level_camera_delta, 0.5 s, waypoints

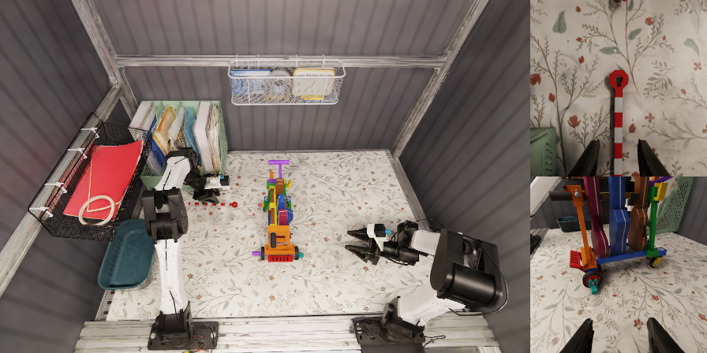R 282 786 359, -94 15 32, 32 0 95, 46. L -197 839 566, 49 87 -1, -3 1 -100, 32. Camera 894, 0 78 63, 100 0 0

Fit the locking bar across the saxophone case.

R500500500500500500499 L510521506504499500499
